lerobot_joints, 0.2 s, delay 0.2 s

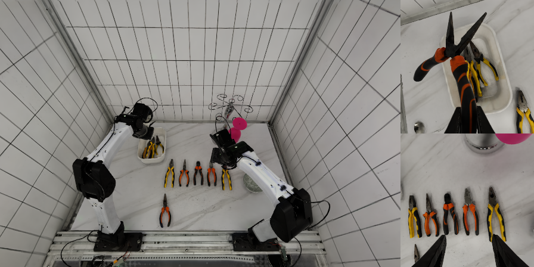R joints 27 85 75 -53 6 37, 325 -153 186, 45 12 -89, -14 -97 -20, 58. L joints -13 111 108 -61 -11 0, 462 234 202, 45 9 -89, -15 -97 -18, 16. Camera -116 -55 899, 65 0 -76, 0 -100 0
{"right_j1.pos": 27.4, "right_j2.pos": 85.2, "right_j3.pos": 74.6, "right_j4.pos": -53.1, "right_j5.pos": 5.7, "right_j6.pos": 37.1, "right_grip.pos": 62, "left_j1.pos": -13.1, "left_j2.pos": 111.1, "left_j3.pos": 107.8, "left_j4.pos": -61.4, "left_j5.pos": -11.0, "left_j6.pos": 0.4, "left_grip.pos": 17}

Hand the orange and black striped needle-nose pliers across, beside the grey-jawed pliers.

{"right_j1.pos": 31.0, "right_j2.pos": 89.4, "right_j3.pos": 87.0, "right_j4.pos": -59.1, "right_j5.pos": 8.2, "right_j6.pos": 49.3, "right_grip.pos": 57, "left_j1.pos": -28.9, "left_j2.pos": 99.0, "left_j3.pos": 87.1, "left_j4.pos": -42.7, "left_j5.pos": -32.8, "left_j6.pos": 3.4, "left_grip.pos": 0}
